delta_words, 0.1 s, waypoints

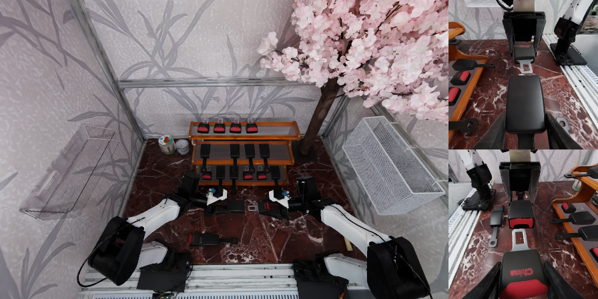R 160 759 314, -92 39 7, 8 0 100, 51. L 4 761 321, 93 35 -5, -5 -1 -100, 46. Camera 905, -1 77 63, 100 1 0

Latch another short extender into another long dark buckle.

R right 2 down 6 away 2 tipaway 1 cw 4 close 42 L away 1 tipnear 1 close 46
